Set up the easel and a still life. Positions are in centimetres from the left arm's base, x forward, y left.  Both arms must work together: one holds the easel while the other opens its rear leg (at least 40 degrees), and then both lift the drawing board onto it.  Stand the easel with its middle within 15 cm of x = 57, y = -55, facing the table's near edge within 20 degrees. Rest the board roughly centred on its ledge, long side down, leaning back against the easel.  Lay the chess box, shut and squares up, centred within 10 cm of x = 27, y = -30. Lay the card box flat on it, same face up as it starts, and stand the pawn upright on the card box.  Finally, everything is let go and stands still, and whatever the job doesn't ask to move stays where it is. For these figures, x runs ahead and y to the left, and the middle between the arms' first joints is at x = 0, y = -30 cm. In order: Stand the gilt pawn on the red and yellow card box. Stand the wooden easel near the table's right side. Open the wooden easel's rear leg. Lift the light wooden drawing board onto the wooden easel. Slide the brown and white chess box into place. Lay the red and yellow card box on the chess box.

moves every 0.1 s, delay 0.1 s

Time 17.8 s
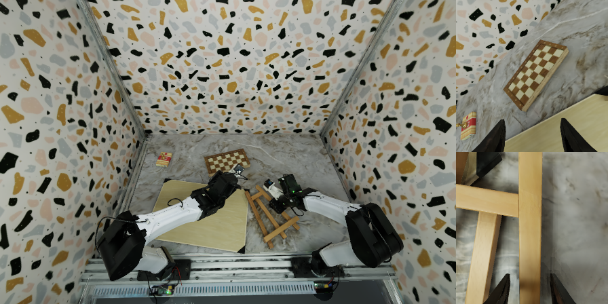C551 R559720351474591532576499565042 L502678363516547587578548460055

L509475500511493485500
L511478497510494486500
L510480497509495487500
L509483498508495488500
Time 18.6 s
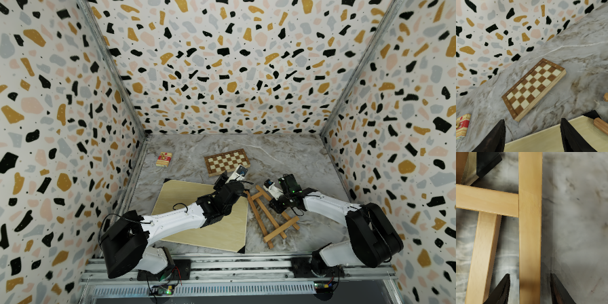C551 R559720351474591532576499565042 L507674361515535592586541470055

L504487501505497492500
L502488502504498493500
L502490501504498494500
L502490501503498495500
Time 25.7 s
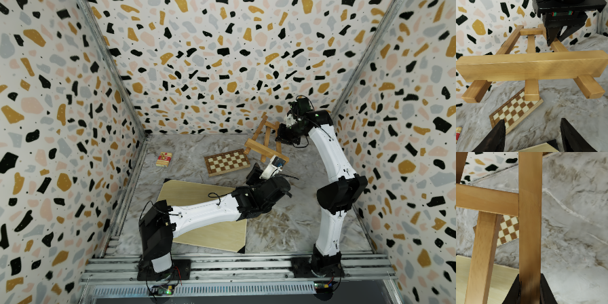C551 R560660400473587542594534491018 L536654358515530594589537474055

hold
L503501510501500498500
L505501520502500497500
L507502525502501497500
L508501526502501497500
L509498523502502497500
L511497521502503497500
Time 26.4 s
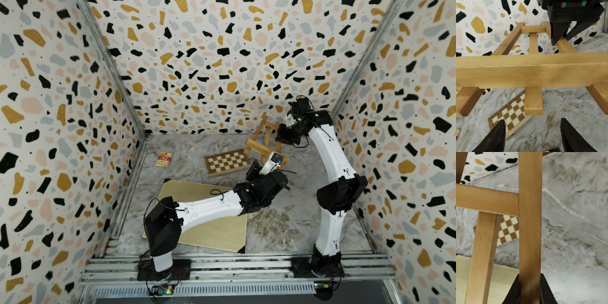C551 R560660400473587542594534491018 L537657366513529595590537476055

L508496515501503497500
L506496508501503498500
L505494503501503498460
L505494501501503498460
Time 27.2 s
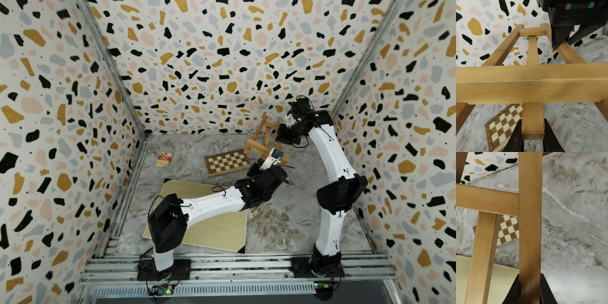C551 R560660400473587542594534491018 L538657370514529595590537475018

L500503501503502497490
L497512502504502497490
L492526504506502496490
R498502499 L487536505507502497490
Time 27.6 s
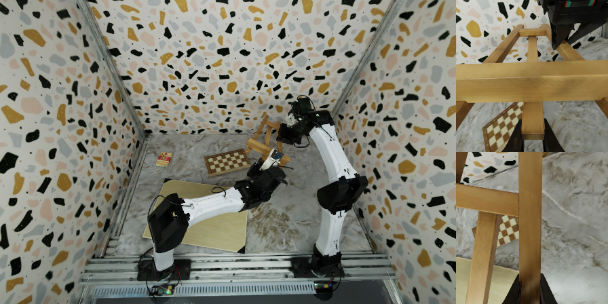C551 R562660401474587543594532490018 L539660370517525595590535475018

R497501499 L486536506506502498490
R497500499 L485539510505502500490
R497498499 L485543514505502501490
R497498499 L485545515504501501490
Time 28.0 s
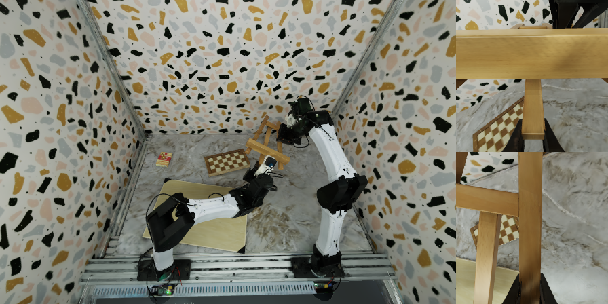C551 R562661401475587542594532489018 L536667372522515596591533474018

R497498498 L486551519504501502490
R496498496 L484556523503500503490
R495498494498498502490 L484554522502500503490
R494499492497498502490 L483556525501499504490
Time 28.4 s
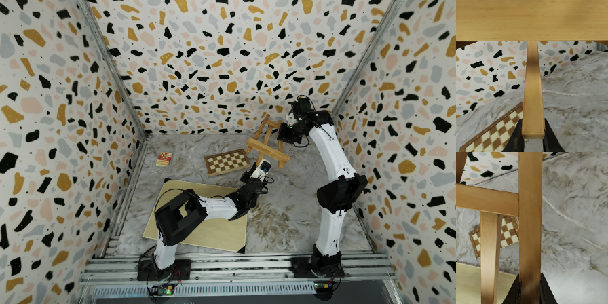C551 R563661403476586545594532489018 L535678378525507596591532474018

R493500491496498502490 L485551526502500503490
R493502491496498502490 L487543524503500502490
R493504491496499502490 L489540523502500502490
R494506491495499502490 L491532520502501502490
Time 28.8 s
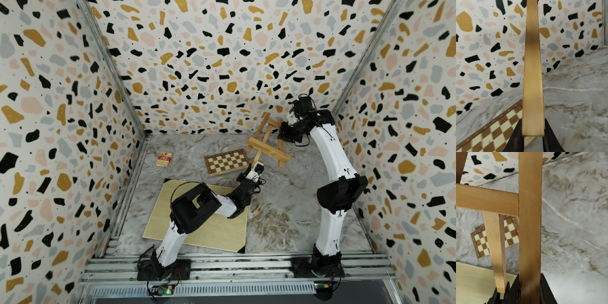C551 R563659403476586545594532490018 L532690386526502596591533474018

R495505493496499502490 L494525518
R496505495497499502490 L495521516501500502490
R496504496497499501490 L496516511
R496504496497499501490 L496514510500499502490
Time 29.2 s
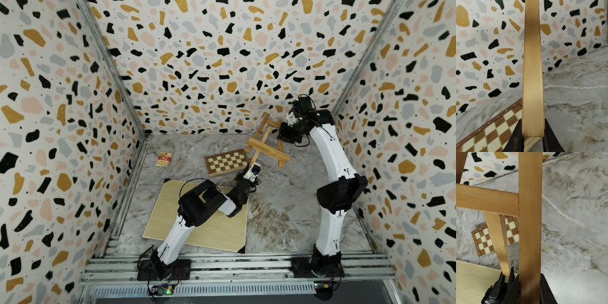C551 R562659402475586544594532490018 L531695390527499596591533475018

R496504496 L496512509
R497504497 L496512511500499502490
R497504497 L497512511
R497504497 L497512511500499502490
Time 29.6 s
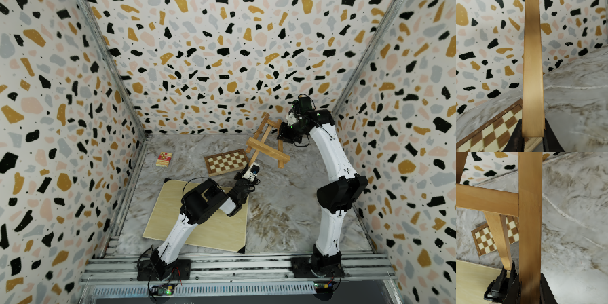C551 R562659402475586544594532490018 L531697393528497596591533475018

R497504497 L497511510
R497504496 L497509508
R497504496 L497508505
R497504496 L497506504
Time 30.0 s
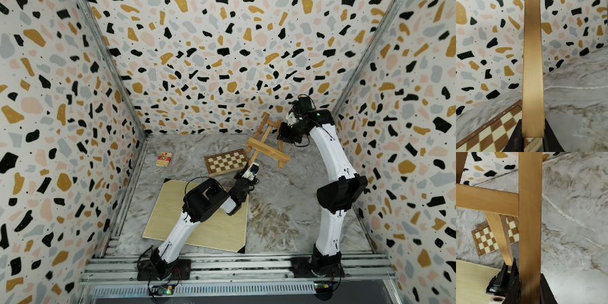C551 R562659402475586544594533490018 L531698394528496596591533475018

R497504497 L497506503
R497504497 L497506503
R497504497 L497506503
R497504497 L497506503
R497504496 L497506503
R497504497 L497506503499499502538
R497504497 L497506503499499502538
R500503501 L498507502498499502525
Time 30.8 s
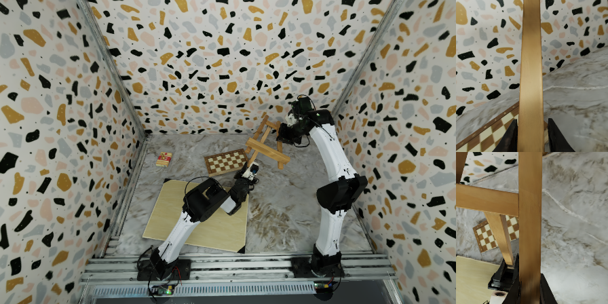C551 R558661397470588536593536491018 L531697395527495596591533476054

R512499514506503496490 L497510499497500502500
R517498518507505495490 L498511499497500502500
R517498518507505495490 L498511499497500502500
R515497516507504495490 L494506485497500502500
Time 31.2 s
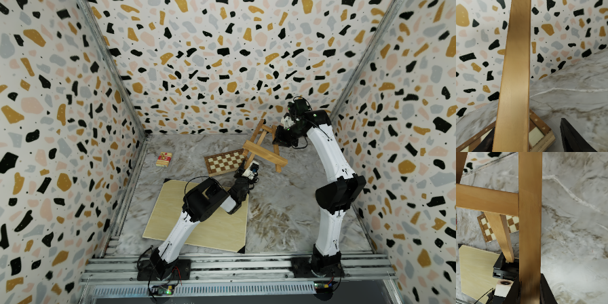C551 R558661397469588537593536491018 L531698396527496596591534476054

R510498511505502496490 L491501471
R505499506503501497490 L488491459
R501501502 L495472469503500496500
R500501501 L491460472504499492500
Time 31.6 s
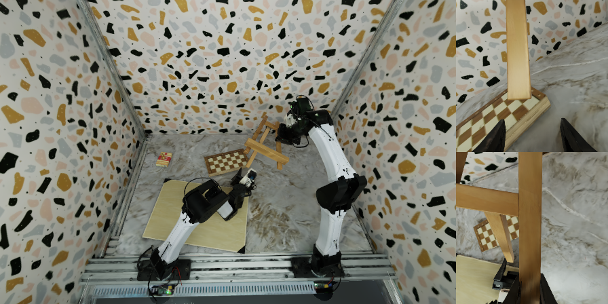C551 R560660401473587542594534490018 L527706386529506596587540471054

L480462474501498491500
R498501499 L475471474498497492500
R505502502505500498490 L470477480494498491500
R511503506510500495490 L467485486489499491500
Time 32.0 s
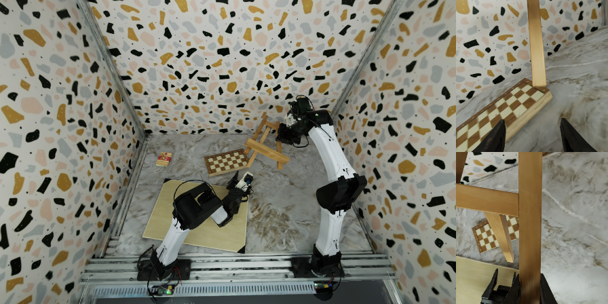C551 R560661401474587542594533490018 L520699378528506596589535471054

R515499507514501493490 L464493489486499493500
R518483511521501493490 L461497492484499493500
R520471515526501493490 L461502491483500493500
R520469516526502494490 L464506489483501494500
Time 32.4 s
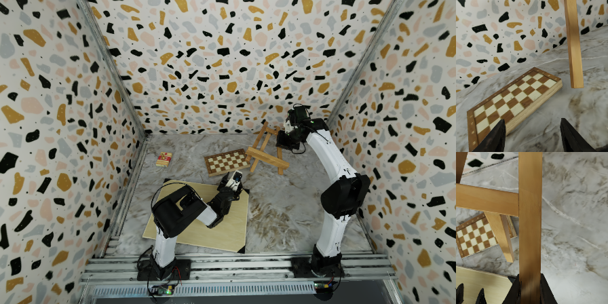C551 R565669401481586547597525492018 L507698376526519595591527470054

R520471518526502493490 L464508488482502495500
R520476519526502492490 L464508487481502495500
R519478517524502493490 L466508486482502495500
R520476517525502492490 L465509485481503495500
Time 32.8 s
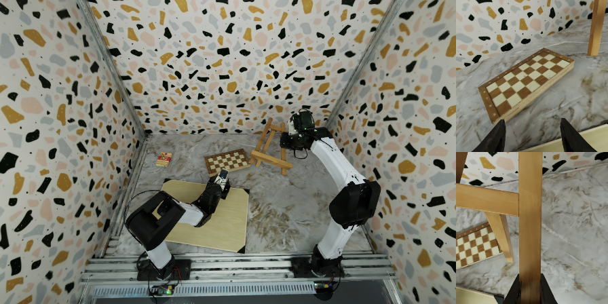C551 R570670404488579561598518496018 L494699373526533591593517467054

R521471519527502492490 L465512484480503495500
R520469518527502493490 L466513484480503496500
R521468518527502493490 L467512483480504496476
R521467519528502492490 L467513481479504496476
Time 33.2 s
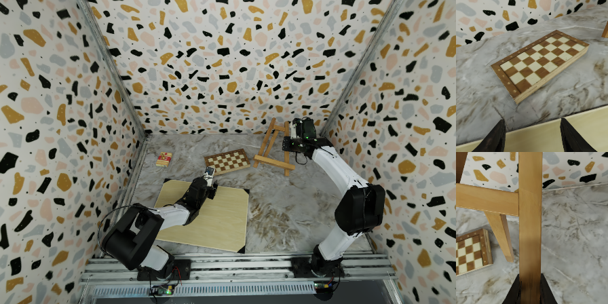C551 R575672407494569572599511498018 L481701371527547584594507466044

R520467518527503493490 L469513481480504496487
R520466518528503492490 L469511480480505496500
R521464518529503492490 L470508481481506495500
R520463517528502493490 L472503485483506495500
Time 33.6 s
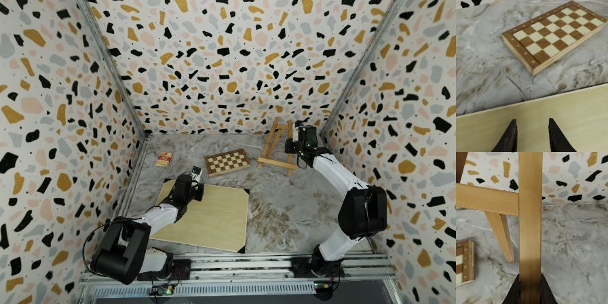C551 R580674410499557582600502499018 L466707366528563573594496468031

R521461516529503492490 L472500486484506495500
R521459517530503492490 L472500485484507495500
R519459515529502493490 L473500484484507496500
R519461514530502493490 L473503483483507496500
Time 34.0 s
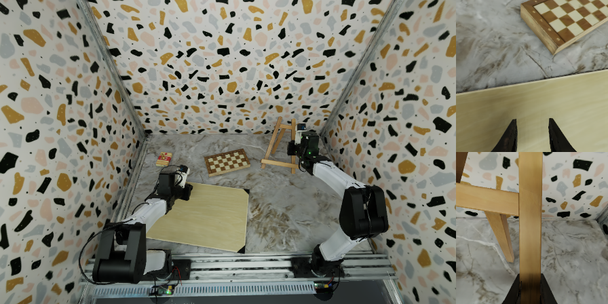C551 R586675413504544590600494499018 L453707364530572562594487470031

R518463514530503492490 L473505481482508495500
R515468513528503492490 L474505482483507495500
R514482514524502494490 L473504481483507495500
R515495514521502495490 L473503481482507495500
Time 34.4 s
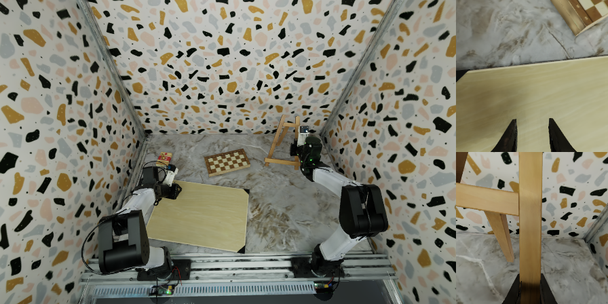C551 R590673416506526596599487497018 L441710361534581548593478472031

R516500512518502497490 L474503482483507495500
R510507509515501498490 L472503481483506494500
R505506507514501500490 L474502479483506494500
R501504506514500501490 L476501480483506494500
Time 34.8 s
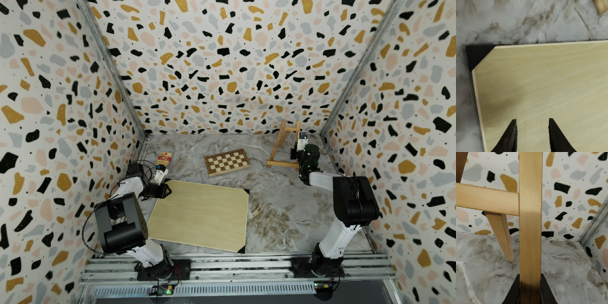C551 R594683418509519598598483494018 L428712359537587533592470476031

R500499504511500501490 L487498483488506495500
R500498502508500501490 L492498483489505496500
R500498500506500501490 L493498482489504496500
R500500500505500501490 L489498486489503497500
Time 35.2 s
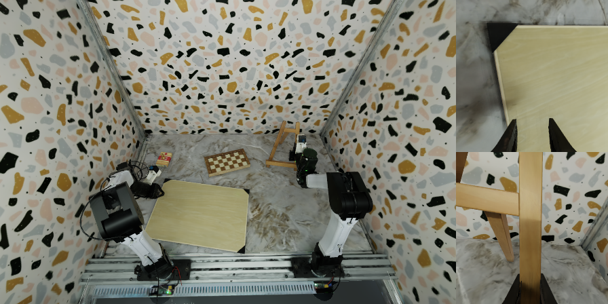C551 R594685419509513599598484493018 L422713356541588524590464477031

R500501500504500501490 L489498487490503498500
R500501500503500501490 L493497487491503498500
R500501500 L495497487492502498500
R500502500 L496497488493502498500
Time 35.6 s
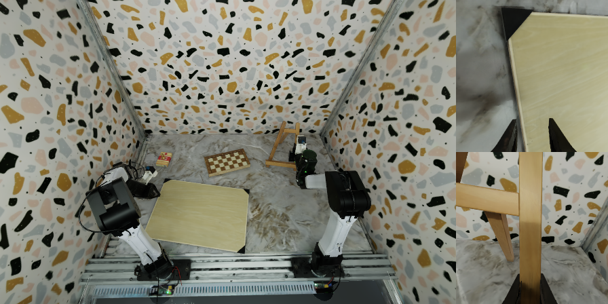C551 R594686420509511599598484492018 L418714355542589518590462478031

R500503499 L495497489493502498500
R500504499 L495496490493502498500
R500504499 L497496490493501498500
R500504499 L500495490495501498500
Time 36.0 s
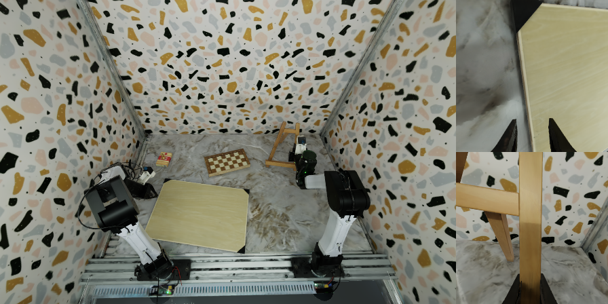C551 R594686420509510599598484492018 L415714355543589515589460479031

R500503499 L503495490495501498500
R500503499 L504495492496501498500
R500503499 L504495493496501499500
R500503499 L504495493497501499500
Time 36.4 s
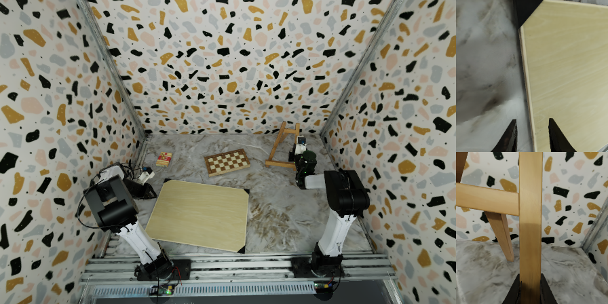C551 R594687420509510599598484492018 L414714354543589513589459480031

R500503499 L503496494497501499500
R500502500 L503497496
R500502500 L502497498
L501498499
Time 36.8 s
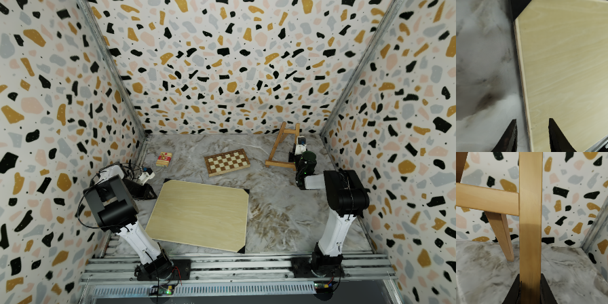C551 R594687419509509599598484492018 L415714352545589510589458480031

hold
hold
hold
hold
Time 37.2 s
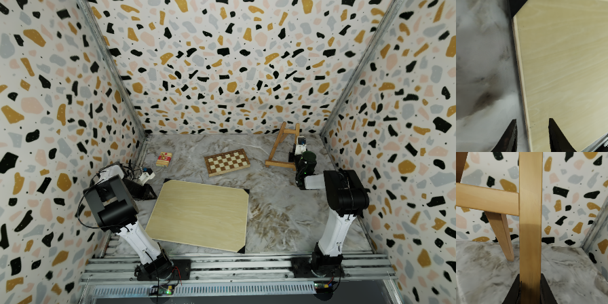C551 R594687419509509599599485492018 L415713352545589510588458481031

R500501500499500500524
R500501500500500500524
R500501500500500500518
hold
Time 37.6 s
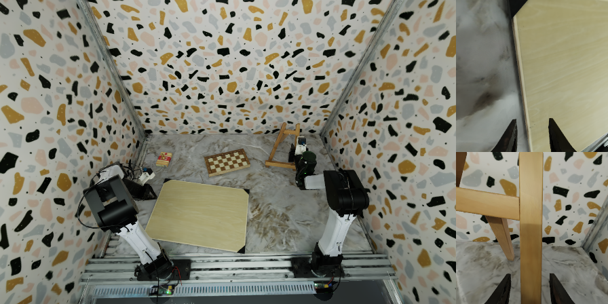C551 R594687419509509599599485492041 L415713352545589510588458481031

hold
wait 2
R499495486
R497488472
R496480461
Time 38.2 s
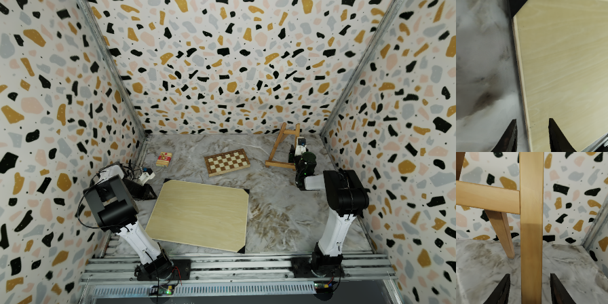C551 R594691416509513599599485493041 L415713352545589510588458481031

R497468471504500499500
R490470473501500501500
R482485470495499503500
R480498467490499504500
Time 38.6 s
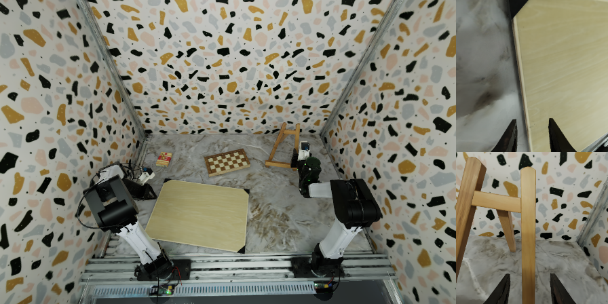C551 R592683406507512599599486494041 L415713352545589510589458480031

R478505468487500506500
R477511469484501507500
R478516470482501507500
R477519468481501507500
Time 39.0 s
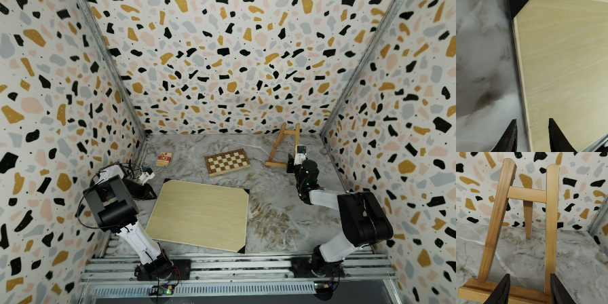C551 R582684397502524597600492500041 L415713352544589510589458480031

R478520467480501507500
R480520467480501506500
R479520466480501507500
R479519465480502507500
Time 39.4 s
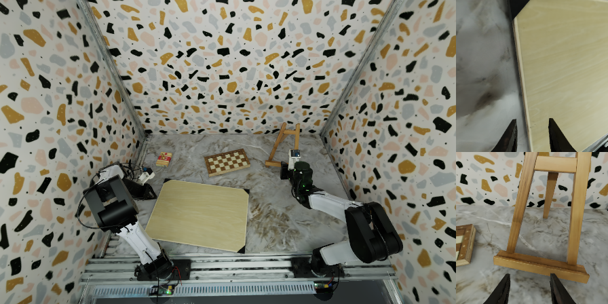C551 R573689388497541591600500504041 L415713352544589510589458480031

R479516468482502506500
R478512468482502506488
R478508469483502507488
R479504472485502507493
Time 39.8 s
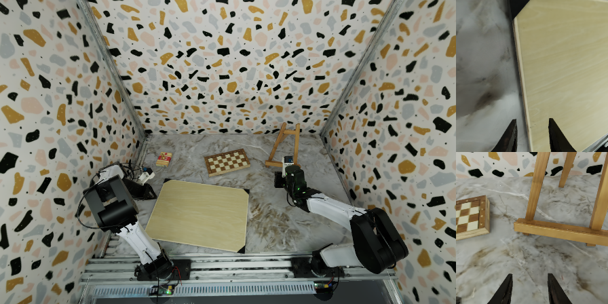C551 R564697378491558581600507506030 L415713352544589510589458480031

R478504471484501507500
R477505469483501507500
R476504471484500507500
R474505469484500508500
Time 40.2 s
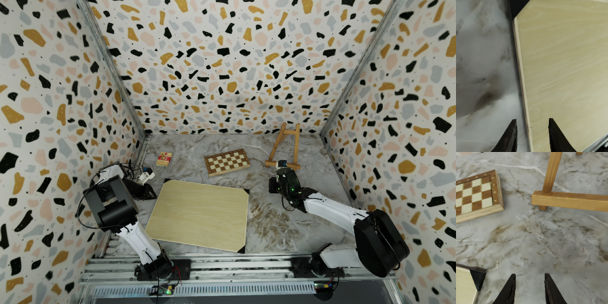C551 R556700369486570570599514505030 L415713352544589510589458480031

R474507467483500509500
R475506469484500508500
R473508468483499508500
R472509468482499508500
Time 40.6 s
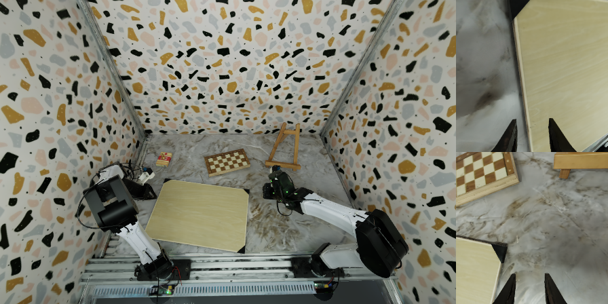C551 R548704360479578559597523504030 L415713352544589510589458480031

R473509470483499507500
R473509469482499507500
R473507469483499507500
R473506470483499507500
